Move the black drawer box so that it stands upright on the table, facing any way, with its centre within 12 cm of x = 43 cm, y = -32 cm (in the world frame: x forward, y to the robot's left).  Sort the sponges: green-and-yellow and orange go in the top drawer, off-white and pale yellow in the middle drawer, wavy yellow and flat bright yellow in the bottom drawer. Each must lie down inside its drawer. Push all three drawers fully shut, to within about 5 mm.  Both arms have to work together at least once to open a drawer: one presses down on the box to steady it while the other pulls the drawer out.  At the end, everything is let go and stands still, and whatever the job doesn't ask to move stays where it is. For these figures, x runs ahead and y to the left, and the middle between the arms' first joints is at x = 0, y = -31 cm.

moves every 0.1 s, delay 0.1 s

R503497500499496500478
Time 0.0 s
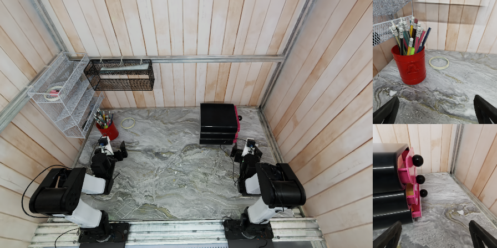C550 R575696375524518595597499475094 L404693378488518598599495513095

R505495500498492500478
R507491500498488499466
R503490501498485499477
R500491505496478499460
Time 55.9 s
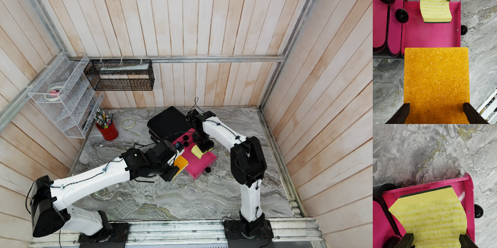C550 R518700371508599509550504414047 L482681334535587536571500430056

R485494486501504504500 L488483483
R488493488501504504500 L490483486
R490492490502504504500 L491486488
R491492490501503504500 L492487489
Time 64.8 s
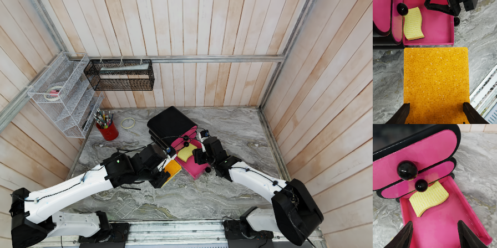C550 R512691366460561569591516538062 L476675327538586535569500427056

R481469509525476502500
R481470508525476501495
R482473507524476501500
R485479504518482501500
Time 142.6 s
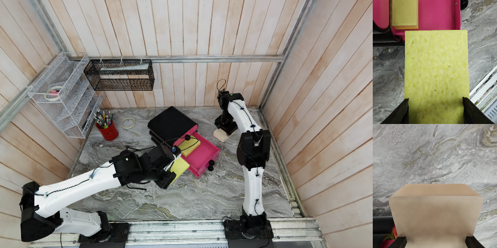C550 R546692390505600504568500427058 L480675327533588534572500431063

R468478460
R469484462
R479485473
R478484476504500500500
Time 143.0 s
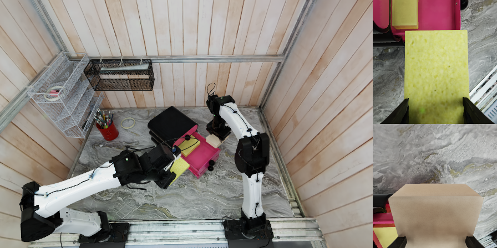C550 R536690378506600500570496429058 L480675327533588534572500431063

R475484476505500501500
R471485473505500501500
R474484478506500501500
R479485482506500501500
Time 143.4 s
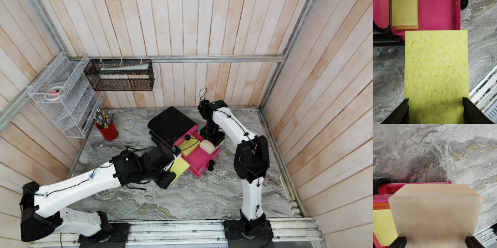C550 R527690370506600500571496430058 L480675327533588534572500431063

R484486485505501501500
R486487485505501501500
R486486487505500501500
R489486488505500501500
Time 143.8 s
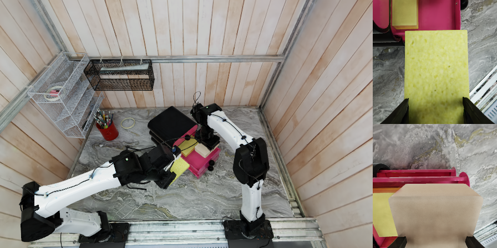C550 R522690366506600501571496429058 L480675327533588534572500431063

R491485491505500501500
R493486491504500501500
R494487492504500501500
R494487491504499500500
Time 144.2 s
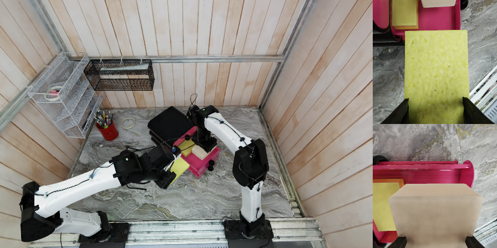C550 R519690364506600501570497429058 L480675327533588534572500431063

R494487490504499501500
R495486492504499501500
R498486495504499501500
R500486497504499501500
